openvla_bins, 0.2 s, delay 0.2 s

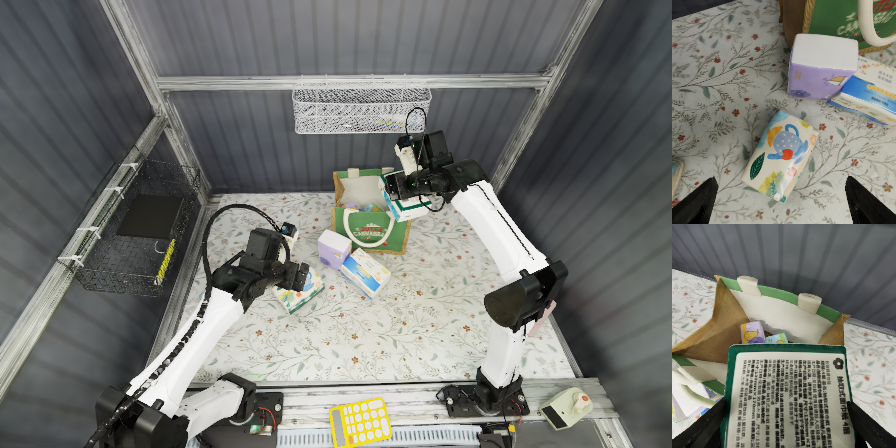R 180 -109 821, -21 -8 97, 94 -27 18, 79. L -123 111 788, 24 0 97, 93 28 -23, 90. Camera 881, -1 -63 -77

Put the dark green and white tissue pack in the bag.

128 128 128 128 128 128 106 128 128 128 128 128 128 255
